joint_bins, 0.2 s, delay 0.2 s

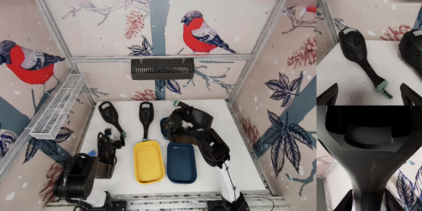R joints 38 129 82 72 85 111, 485 -147 229, 67 -74 2, 54 47 -70, 45. L joints -1 89 13 65 -6 0, 370 317 119, 97 9 -21, 9 -100 -1, 91. Camera -93 43 896, 67 0 -74, -1 -100 0

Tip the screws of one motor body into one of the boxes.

128 127 127 122 127 133 0 128 128 128 128 128 128 255
